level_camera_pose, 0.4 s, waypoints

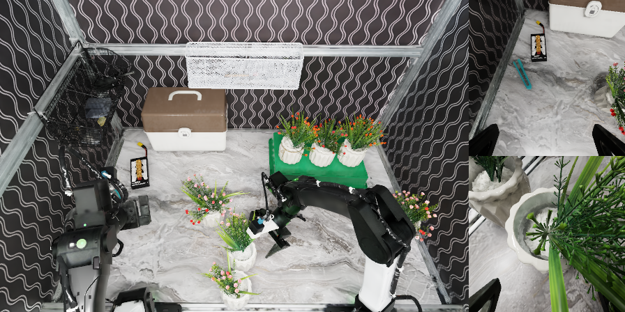R 82 832 336, -58 71 -41, -55 3 83, 99. L -280 634 346, -12 71 70, 98 0 17, 100. Camera 894, 1 77 63, 100 -1 0
R520708334442571459445503583099 L430658336488571570598500517100

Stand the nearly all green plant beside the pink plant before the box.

R506714325441571461446502584100 L430658336488571570598500518100
